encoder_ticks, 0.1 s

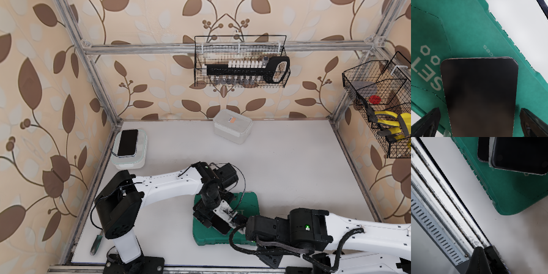R joints 83 62 56 -71 6 23, 42 -107 149, 13 22 -97, 86 -50 0, 0. L joints -54 97 69 -57 9 74, 168 30 80, -6 -17 -98, -79 62 -6, 90. Camera -176 18 893, 66 7 -75, 7 -100 -4
2993,2754,2689,1238,2119,2307,0,1438,3150,2838,1397,2147,2887,90

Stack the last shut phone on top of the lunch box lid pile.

2993,2754,2689,1238,2119,2307,0,1445,3137,2863,1370,2167,2898,91
